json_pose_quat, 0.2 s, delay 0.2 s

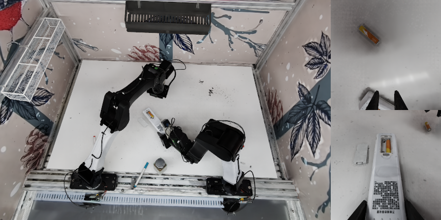R 265 2 12, 66 56 -50, 64 -77 0, 49. L 440 35 78, 18 -2 -98, -25 -97 -3, 21. Camera -134 -8 945, 49 0 -87, 4 -100 2
{"right": {"position": [0.265, 0.002, 0.012], "rotation": [0.173, -0.814, -0.295, -0.469], "gripper": 0.049}, "left": {"position": [0.440, 0.035, 0.078], "rotation": [0.003, -0.988, 0.125, -0.093], "gripper": 0.021}}

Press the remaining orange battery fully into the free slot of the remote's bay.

{"right": {"position": [0.254, -0.011, -0.012], "rotation": [0.146, -0.835, -0.313, -0.428], "gripper": 0.025}, "left": {"position": [0.526, 0.041, 0.077], "rotation": [-0.022, -0.941, -0.252, -0.223], "gripper": 0.030}}
